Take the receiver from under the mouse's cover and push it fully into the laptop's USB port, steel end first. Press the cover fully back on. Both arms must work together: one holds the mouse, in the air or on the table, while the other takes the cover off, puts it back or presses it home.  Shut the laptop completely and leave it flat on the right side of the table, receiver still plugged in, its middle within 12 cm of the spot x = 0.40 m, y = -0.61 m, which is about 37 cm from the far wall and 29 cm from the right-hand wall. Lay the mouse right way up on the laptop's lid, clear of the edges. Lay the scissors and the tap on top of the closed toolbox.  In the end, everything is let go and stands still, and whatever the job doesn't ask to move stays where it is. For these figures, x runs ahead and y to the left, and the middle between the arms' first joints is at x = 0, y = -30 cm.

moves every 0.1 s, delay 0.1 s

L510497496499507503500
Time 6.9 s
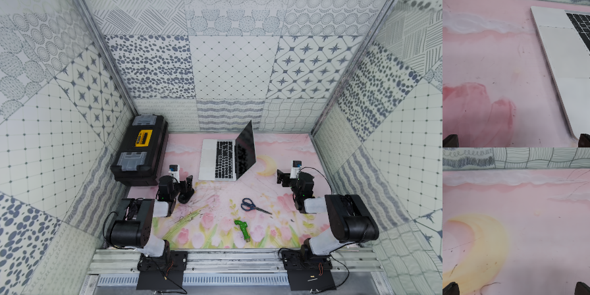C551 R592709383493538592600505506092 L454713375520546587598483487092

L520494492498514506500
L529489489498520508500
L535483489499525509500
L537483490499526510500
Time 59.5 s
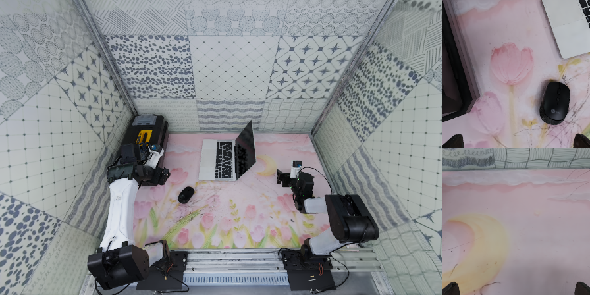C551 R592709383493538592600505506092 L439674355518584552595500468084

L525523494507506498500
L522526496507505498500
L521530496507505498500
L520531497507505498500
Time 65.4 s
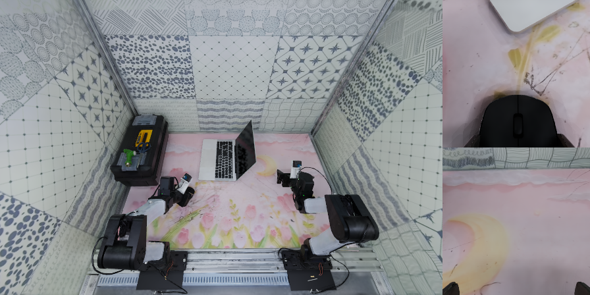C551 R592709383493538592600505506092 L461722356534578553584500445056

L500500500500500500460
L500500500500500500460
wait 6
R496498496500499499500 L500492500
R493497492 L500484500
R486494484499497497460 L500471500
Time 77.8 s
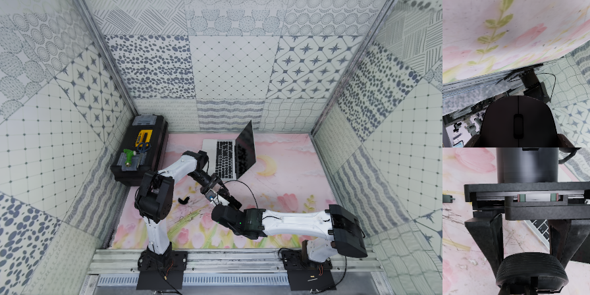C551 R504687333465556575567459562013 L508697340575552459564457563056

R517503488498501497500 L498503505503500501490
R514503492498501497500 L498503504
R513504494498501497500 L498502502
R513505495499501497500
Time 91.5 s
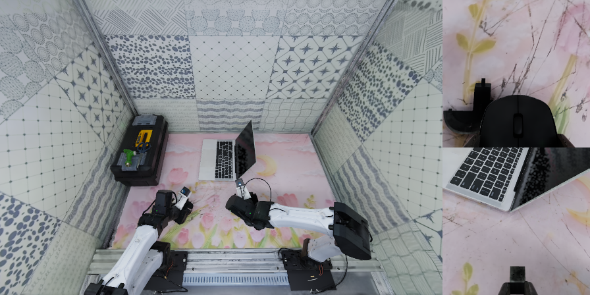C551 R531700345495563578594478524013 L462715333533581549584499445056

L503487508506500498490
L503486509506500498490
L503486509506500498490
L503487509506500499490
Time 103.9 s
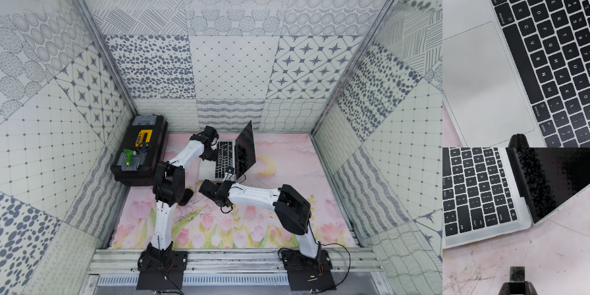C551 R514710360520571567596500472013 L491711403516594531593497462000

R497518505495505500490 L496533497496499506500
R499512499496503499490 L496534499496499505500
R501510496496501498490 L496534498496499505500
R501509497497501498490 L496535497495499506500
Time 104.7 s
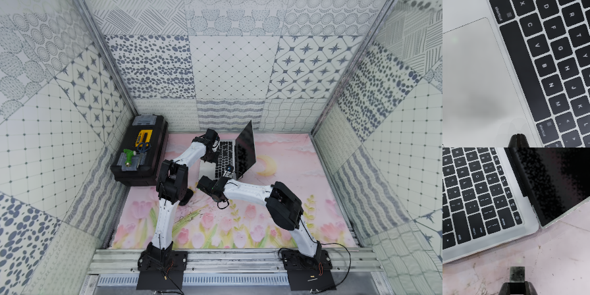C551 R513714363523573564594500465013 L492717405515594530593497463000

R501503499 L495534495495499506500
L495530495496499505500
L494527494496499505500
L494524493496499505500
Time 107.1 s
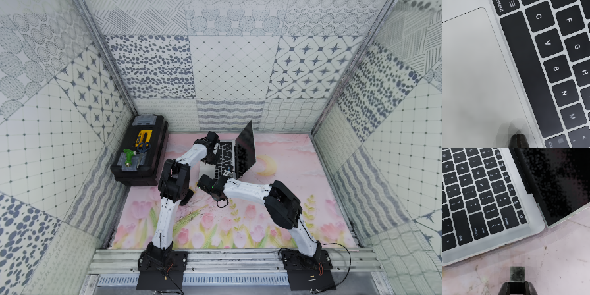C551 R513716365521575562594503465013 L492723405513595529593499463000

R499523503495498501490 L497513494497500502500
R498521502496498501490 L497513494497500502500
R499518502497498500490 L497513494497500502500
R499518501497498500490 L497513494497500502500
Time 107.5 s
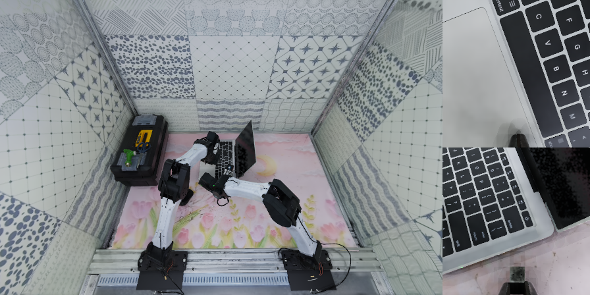C551 R512719367519578560594504465013 L492723405513595529593499463000

R500518501497498499490 L497512494497500502500
R501517500497498499490 L497513494497500502500
R501517500498498498490 L497513494497500502500
R501516500498499498490 L497512494497500502500
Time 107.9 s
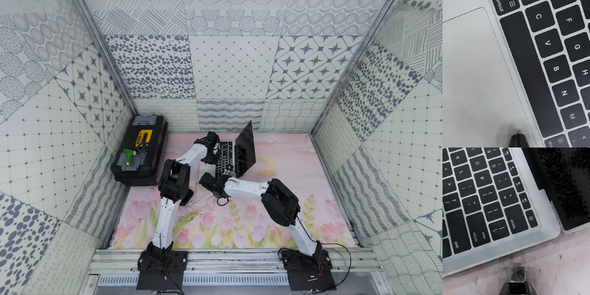C551 R512722368518578559594504466013 L492723405512595529593499463000

R501516500 L497512494497500502500
R501514499 L497512494497500502500
R501511499 L497512494497500502500
R501509499 L497512494497500502500
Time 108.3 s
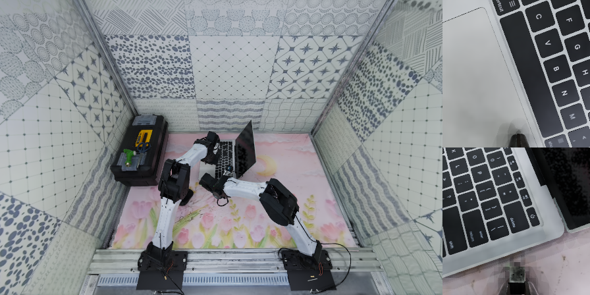C551 R512724368519579559594503466013 L492723405512595530593499463000

R501509499 L497512494497500502500
R501509499 L497512495497500502500
R502509499 L497512494496500502500
R502508499 L497512494496500502500
R502506499 L497512494497500502500
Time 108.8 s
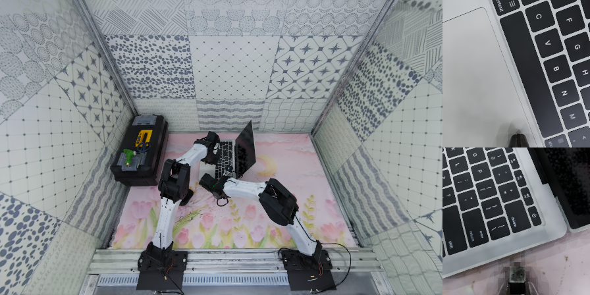C551 R511725368518579559594503466013 L492723405512595530593500463000

R501504499 L497512494497500502500
R501503499 L497512494496500502500
R501503499 L497512494496500502500
R501503499 L497512494497500502500
R501502499 L497512494497500502500
R501502499 L497512494496500502500
R501502499 L497512494496500502500
R501502499 L497512494496500502500
R501502499 L497512494497500502500
R501502500 L497512494497500502500
R501502499 L497512494496500502500
R503501499505500498490 L497512494496500502500
R505500499511500495490 L497512494496500501500
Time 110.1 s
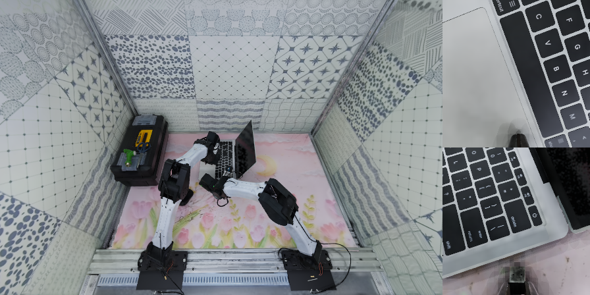C551 R512725368519578560594503466013 L492723405512595530593500463000

R506499497515501493490 L497512494496500501500
R508497497517501492490 L497512494496500502500
R510496497517502492490 L497512494496500502500
R510494497518502492490 L497512494496500501500
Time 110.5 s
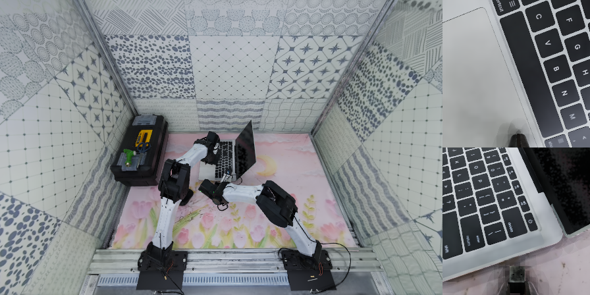C551 R513725368523567571594503467013 L492723405512595530593500463000

R506495499513502494490 L497512494496500501500
R501496501508502497490 L497512494496500502500
R497497502505501499490 L497512494496500502500
R495497503503501500490 L497512494496500501500
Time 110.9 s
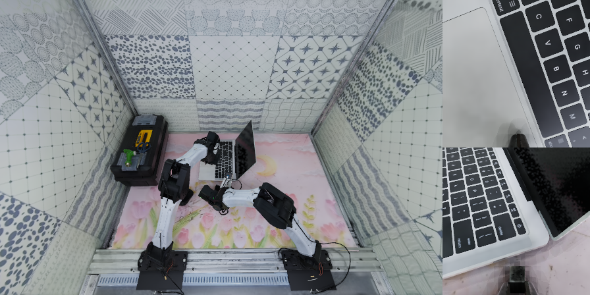C551 R515725368527557578594501467013 L492723405512595530593500463000

R494499502 L497512494496500501500
R494500502 L497512494496500502500
R494501501 L497512494496500502500
R494503500 L497512494496500502500
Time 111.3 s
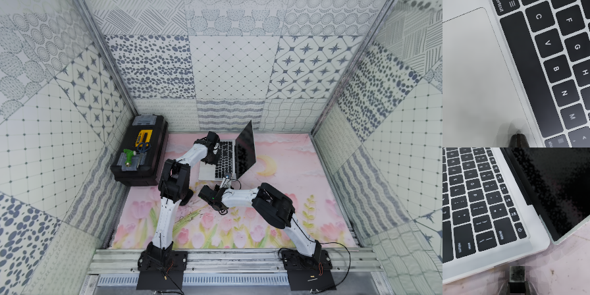C551 R515725369528554579594500466013 L492723405512595530593500463000

R494502500 L497512494496500501500
R494502499 L497512494496500501500
R494503499 L497512494496500502500
R494502499 L497512494496500502500
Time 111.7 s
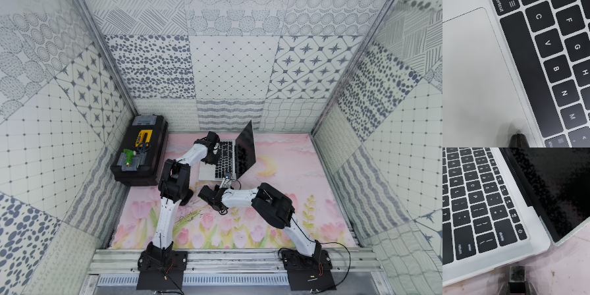C551 R515725369529553580594501466013 L492723405512595530593500463000

R494502499 L497512494497500501500
R495502498 L497512494496500502500
R496502498 L497512494496500502500
R497502498 L497512494496500502500
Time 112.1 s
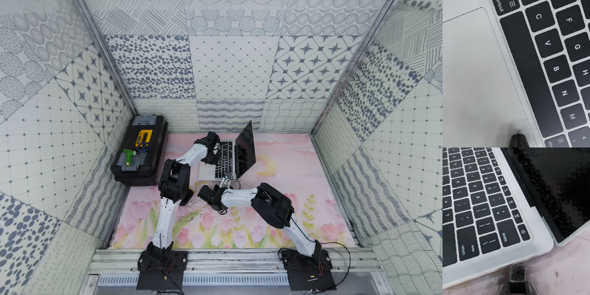C551 R514725369528553580594501466013 L492723405512595530593500463000

R497502498 L497512494496500501500
R498502498 L497512494496500501500
R498502498 L497512494496500502500
R498502498 L497512494496500502500
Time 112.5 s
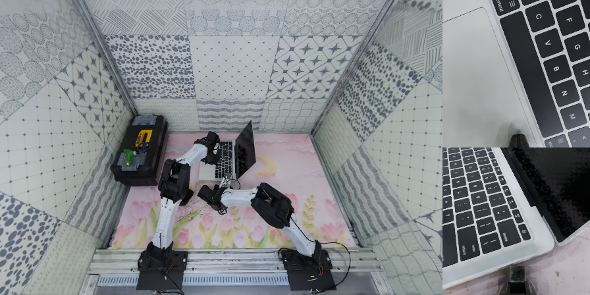C551 R514725369528554579594502466013 L492723405512595530593500463000

R498502498 L497512494496500501500
R498502498 L497512494496500502500
R498502498 L497512494496500502500
R498502498 L497512494496500501500
R498502498 L497512494496500501500
R499501498 L497512494496500502500
R499501499 L497512494496500502500
R499501499 L497512494496500501500
R499502499 L497512494496500501500
R499501499 L497512494496500502500
R499501500 L497512494496500502500
R499502501498500501490 L497512494496500502500
R498502501 L497512494496500501500
R498502502497500501490 L497512494496500501500
R499502503497500501490 L497512494496500501500
R500502504 L497512494496500502500
R502502504 L497512494496500502500
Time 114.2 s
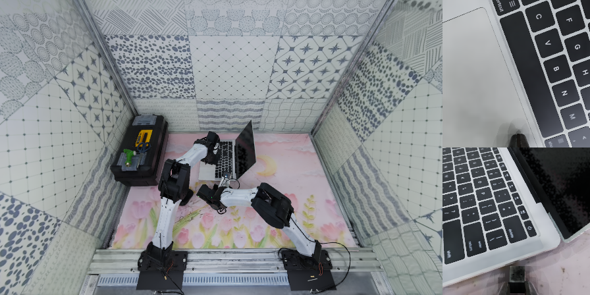C551 R513725369527556578594502466013 L492723405512595530593500463000

R503502504 L497512494496500501500
R503502504 L497512494496500501500
R504502504 L497512494496500502500
R504502504 L497512494496500502500
R503502504 L497512494496500501500
R502502503 L497512494496500501500
R502502503 L497512494496500502500
R502502503 L497512494496500502500
R502502502 L497512494496500501500
R502501502 L497512494496500501500
R502501502 L497512494496500502500
R502502502 L497512494496500502500
R502502502 L497512494496500501500
R502502502 L497512494496500501500
R502502502 L497512494496500502500
R502502502 L497512494496500502500
R502502503 L497512494496500501500
R503502503499500500490 L497512494496500501500
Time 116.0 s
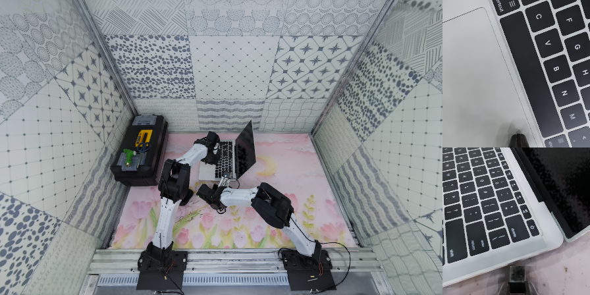C551 R512725369526557578594502467013 L492723405512595530593500463000

R503502504 L497512494496500502500
R503502504 L497512494496500502500
R504502504 L497512494496500502500
R504502505498501501490 L497512494496500501500
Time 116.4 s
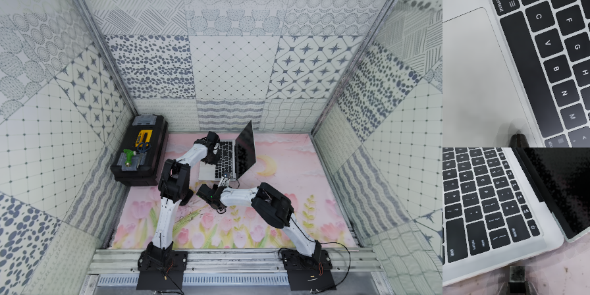C551 R512725369526557578594501467013 L492723405512595530593500463000

R505502505 L497512494496500501500
R504502504 L497512494496500502500
R505501503 L497512494496500502500
R505502503 L497512494496500501500
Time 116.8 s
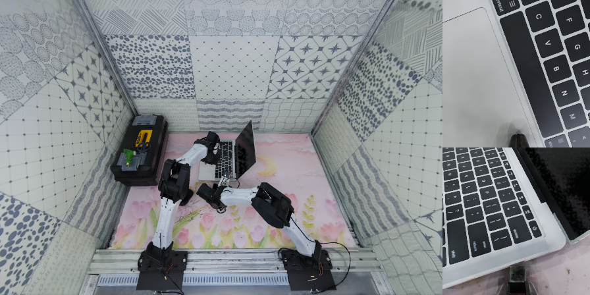C551 R512725370526558578594502467013 L492723405512595530593500463000

R505502503 L497512494496500501500
R505502503 L497512495497500501500
R505502503 L497512494497500501500
R505502503 L497512494497500502500
R505502503 L497512494496500501500
R505502503 L497512494496500501500
R505502503 L497512494497500501500
R505501503 L497512495497500501500
R505501503 L497512494496500501500
R505501503 L497512495497500501500
R506501504498502501490 L497512494497500501500
R506501504498503501490 L497512495497500501500
R506501504497503501490 L497512494496500501500
R506501504497503501490 L497512494496500501500
R507501504498503501490 L497512494497500501500
R507501505 L497512495497500501500
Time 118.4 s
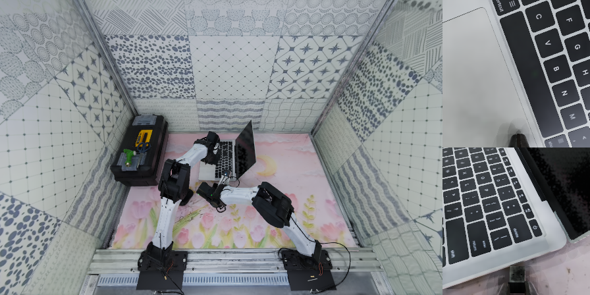C551 R512725370526561575594501467013 L492723405512595530593500463000

R507501505499502501490 L497512494496500501500
R507501505 L497512495497500501500
R507501505498502501490 L497512494497500501500
R507501505498502501490 L497512494497500502500
R507501505498502501490 L497512494496500501500
R507501505 L497512494496500501500
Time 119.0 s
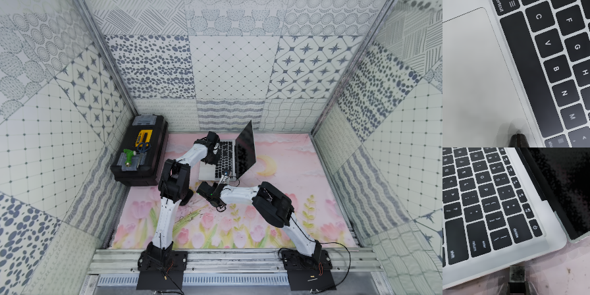C551 R512725370525561575594501467013 L492723405512595530593500463000

R507501505 L497512494497500501500
R507501505 L497512495497500501500
R507501505 L497512494496500501500
R507501505 L497512494496500502500
R507501505 L497512494497500501500
R507501505 L497512494497500501500
R507501505 L497512494496500502500
R507501505 L497512495496500501500
R507501505 L497512495497500501500
R507501505 L497512494497500501500
R507501504500503500490 L497512494496500501500
R506501503501503500490 L497512494496500502500
R506502502502503499490 L497512495497500501500
R505502501504504498490 L497512494496500501500
R505502500505504498490 L497512494496500501500
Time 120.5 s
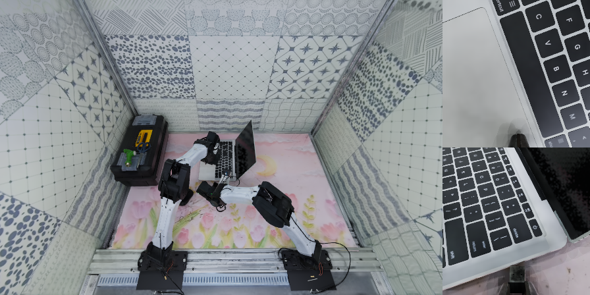C551 R512725370526562574594502466013 L492723405512595530593500463000

R505502500506504497490 L497512494496500501500
R506502501505504497490 L497512494497500502500
R506502501504503497490 L497512494496500502500
R506502501504503498490 L497512495496500501500
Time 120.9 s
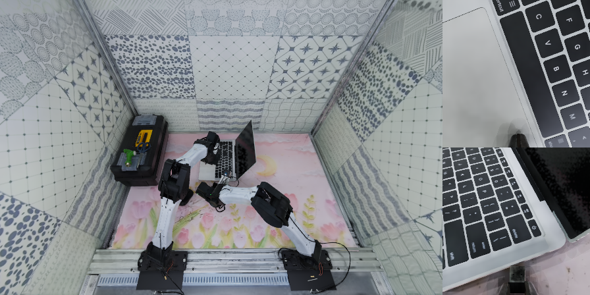C551 R512725370527560575593502465013 L492723405512595530593500463000

R506502502504503498490 L497512495497500501500
R506502501504503498490 L497512494496500502500
R506502501503502499490 L497512494496500501500
R506502501503502499490 L497512495497500501500
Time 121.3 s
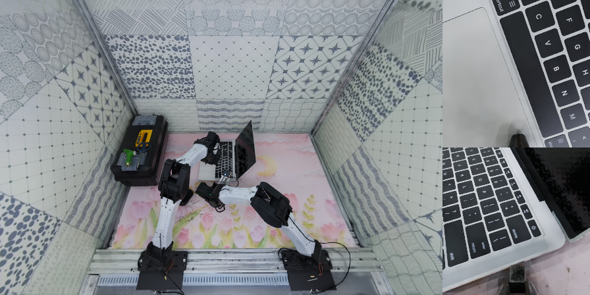C551 R512725370528559575593502464013 L492723405512595530593500463000

R506502501503502499490 L497512495497500501500
R507502501503502498490 L497512494496500502500
R506502501503502498490 L497512494496500502500
R506502501503502498490 L497512495496500501500
R506502501503502499490 L497512495497500501500
R506502501503502499490 L497512494497500501500
R506502502502502499490 L497512494496500501500
R506501502 L497512495496500501500
R506501503501501499490 L497512494496500501500
R506501504501500499490 L497512494497500501500
R505501504 L497512494496500502500
R505501503 L497512494496500501500
R505501504500500500490 L497512494496500501500
R505501504 L497512495496500502500
R505501504 L497512495497500502500
R505501504 L497512495497500501500
R505501504 L497512494496500501500
R505501504 L497512494496500502500
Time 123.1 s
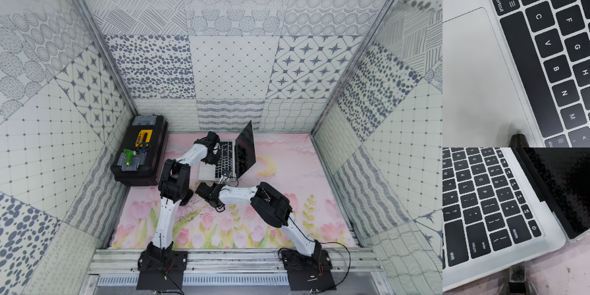C551 R512725370528559575594501465013 L492723405512595530593500463000

R505501504 L497512494496500501500
R505501504 L497512494496500501500
R505501504 L497512495497500501500
R505501504 L497512494496500501500
R505501504 L497512494496500502500
R505501504 L497512495497500501500
R505501504 L497512495497500501500
R505501504 L497512494496500501500
R505501504 L497512494496500501500
R505500505 L498512494497500501500
R506500505 L497512494496500502500
R506499506 L497512495496500502500
R507499507501501500490 L497512494496500501500
R507498507 L497512494497500501500
R508498508 L497512495497500502500
R508498508 L497512495496500502500
R508498508 L497512494496500501500
R508498508 L497512495496500501500
R508498508 L497512494496500501500
R508498508 L497512494496500501500
R508498508 L497512494496500501500
R508498508 L497512494496500501500
R508498508 L497512494496500501500
R508498508 L497512494496500501500
R508498508 L498512494496500501500
R508498508 L498512494496500501500
R508498508 L497512494496500501500
R508498508 L497512494496500501500
R508498508503502499490 L498512494497500501500
R508497508504502499490 L498512494496500501500
R508497508505502498490 L497512494496500501500
R508497509507502497490 L498512494496500501500
R508497509505502498490 L498512494497500501500
R508497509503502499490 L498512494496500501500
R508498510501502499490 L498511494496500501500
R508497510500502500490 L497512494496500501500
R508497510498502501490 L498512494496500501500
R508497510497501501490 L498512494496500501500
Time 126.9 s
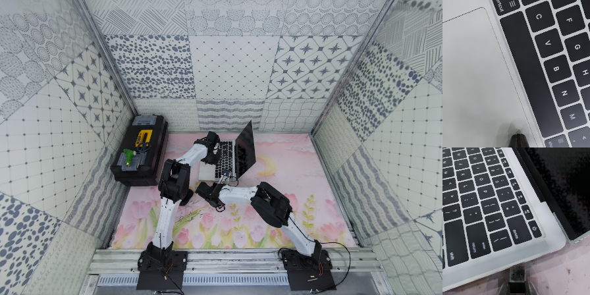C551 R512725370528560575594500465013 L492723405512595530593500463000

R508497510500501500490 L498511494497500501500
R507497509504502498490 L497511494496500501500
R507497509504502499490 L497512494496500501500
R507497509504502499490 L497512494496500501500
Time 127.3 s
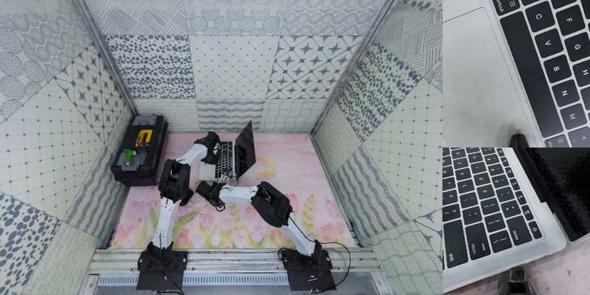C551 R512725370528561574594500465013 L492723405512595530593500463000

R507497509504502499490 L498512494496500501500
R507497509504502499490 L498512494496500501500
R507497509504502499490 L498511494496500501500
R507497509504502499490 L498511494497500501500
R507497509504502499490 L498512494496500501500
R507497509504502499490 L497512494496500501500
R507497509504502499490 L497512494496500501500
R507497509504502499490 L497512494496500501500
R507497509504502499490 L498512494496500501500
R507497509504502499490 L498512494496500501500
R507497509504502499490 L498511494496500501500
R506497509503494501490 L497512494496500501500
R504497509502486502490 L497511494497500501500
R504497509502484502490 L498512494496500501500
R502497509501484501490 L498512494496500501500
R502497509501486500490 L498512494496500501500
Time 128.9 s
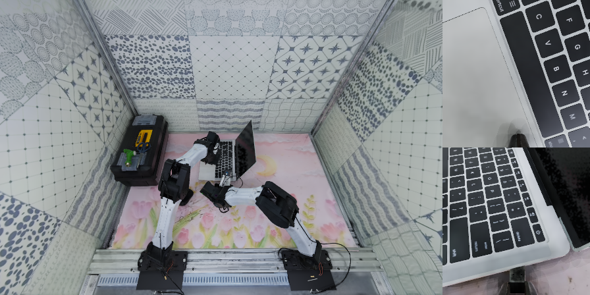C551 R512725370517560578597502477013 L492723405512595530593500463000

R503497508501486501490 L497512494496500501500
R502497507501486501490 L498512494496500501500
R502498507500486501490 L498512494496500501500
R502498507500491501490 L498511494497500501500
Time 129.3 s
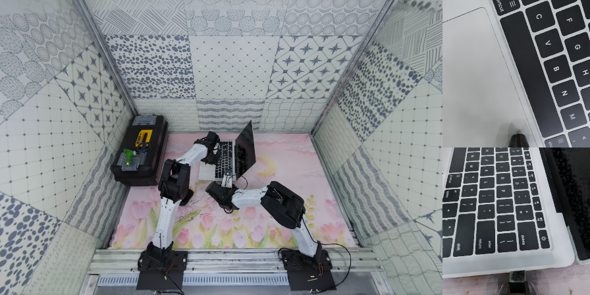C551 R513725371506560580600502491013 L491723405512595530593500463000

R501498506500495501490 L498511494497500501500
R501498505 L498512494496500501500
R501498504 L498512494496500501500
R501498504 L498512494496500501500
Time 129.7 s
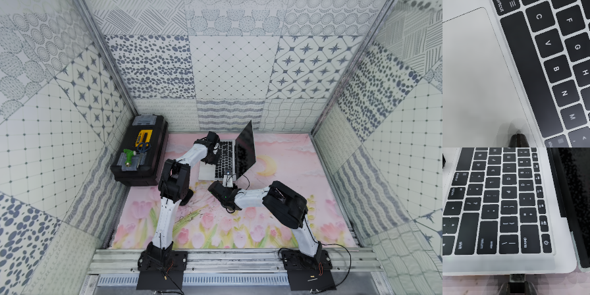C551 R513725372503560580600501496013 L491723405512595530593500463000

R501498504 L498512494496500501500
R501498504 L498512494496500501500
R501498504 L498511494496500501500
R501498504 L498512494496500501500
R501498504 L498512494496500501500
R501498504 L498512494496500501500
R501498504 L498511494496500501500
R501498504 L498512494496500501500
R501498504 L498512494496500501500
R501498505501499503490 L498512494496500501500
R501497507502496503490 L498512494496500501500
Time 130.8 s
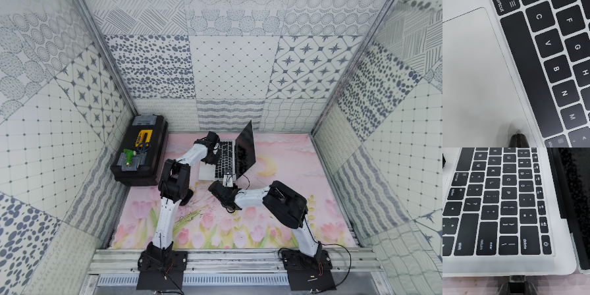C551 R513725372503560580600500496013 L491723405512595530593500463000

R502496509502493503490 L498512494496500501500
R501495510502497502490 L498512494496500501500
R500495512502502502490 L498511494496500501500
R500494512502506502490 L498512494496500501500
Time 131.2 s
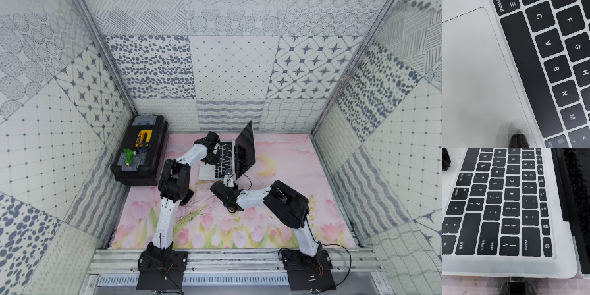C551 R513725372499559581600501500013 L491723405512595530593500463000

R500494513502509502490 L498512494496500501500
R500494512503506503490 L498512494496500501500
R501494511503501503490 L498512494496500501500
R501493511504498503490 L498512494496500501500
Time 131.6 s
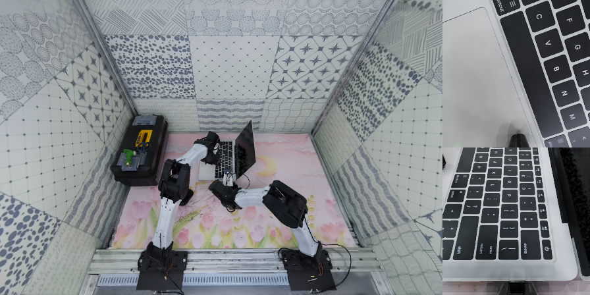C551 R513725373502560580600500497013 L491723405512595530593500463000

R501493511504496504490 L498512494496500501500
R501493511503498503490 L498511494496500501500
R501493511502501503490 L498512494496500501500
R501493511502505503490 L498512494496500501500
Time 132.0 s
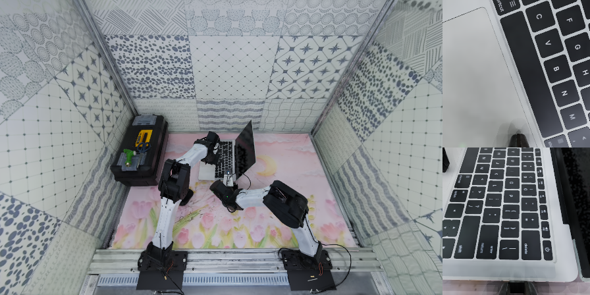C551 R513725373500559581600500500013 L491723405512595530593500463000

R500493511502507503490 L498512494496500501500
R501493511502505503490 L498512494496500501500
R501493511503502503490 L498512494496500501500
R501493511504501503490 L498512494496500501500
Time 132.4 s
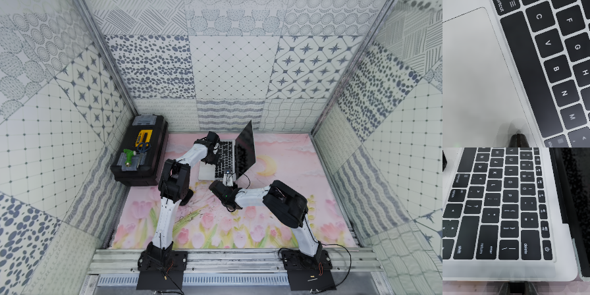C551 R513725373502560580600500498013 L491723405512595530593500463000

R501494510504501504490 L498512494496500501500
R501494510503501504490 L498512494496500501500
R501493510503501504490 L498512494496500501500
R501494510503501503490 L498511494496500501500
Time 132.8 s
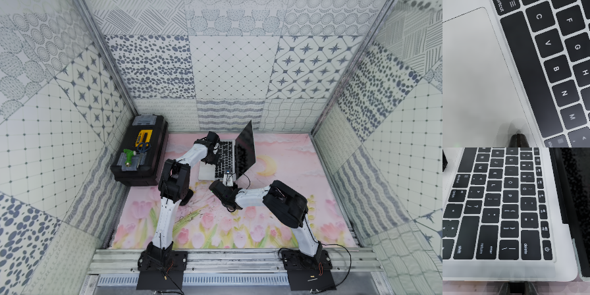C551 R513725373501560580600500498013 L491723405512595530593500463000

R501494510503501503490 L498511494496500501500
R501494510503501503490 L498512494496500501500
R501494510503501503490 L498512494496500501500
R501494510503501504490 L498512494496500501500
R501494510503501504490 L498511494496500501500
R501494510503501504490 L498511494496500501500
R501494510503501503490 L498511494496500501500
R501494510503501503490 L498512494496500501500
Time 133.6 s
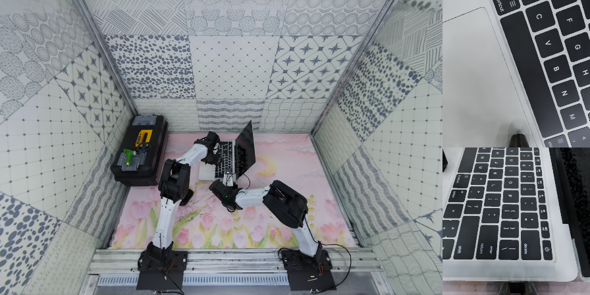C551 R513725373501559580600500498013 L491723405512595530593500463000

R501494510503501503490 L498512494496500501500
R501494510503501503490 L498512494496500501500
R501497505501501502490 L498510495497500501500
R500500500500500500490 L499508496
R500500500500500500517 L499506497498500501500
R501500500500500500517 L499504498499500500500
R501500500500500500513 L500502499
R503500499 L500500500500500500500
R504500499 L499488496
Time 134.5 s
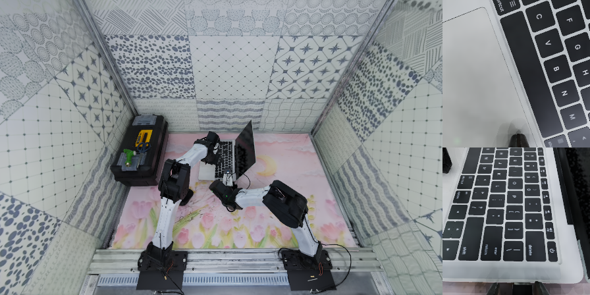C551 R512725373499559580600502499029 L491723405512595530593500463000

R504500499 L497476492
R504495494 L493464484500500500540
R504491488 L489453477501501499540
R504488486 L487446476502501499540
R507483484 L483447475507502498540
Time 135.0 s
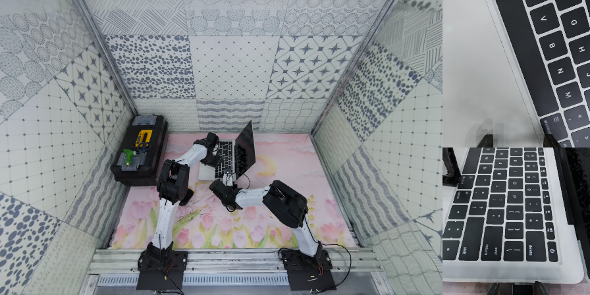C551 R512725373500560580600502499029 L490722399511596525593499463044

R509477481500502500500 L481451476512503495537
R510472482 L477457472514504494518
R509471488503503502500 L484458490515504493500
R512463492504503504531 L487457496518504492500
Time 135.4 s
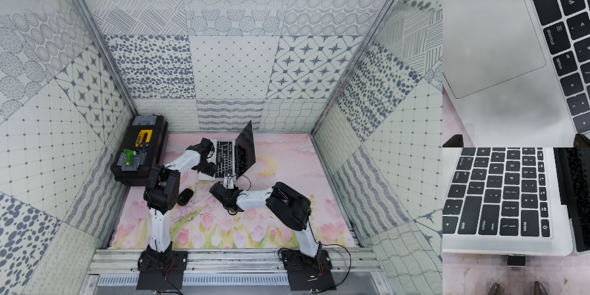C551 R514725367500564577600500501029 L482718385510597523592500461085

R515454495505503507531 L488459495519505491500
R518446496506503509516 L483462482517506491500
R512446502508504510500 L489460493517505492500
R514443504508505511500 L489460495518506491500
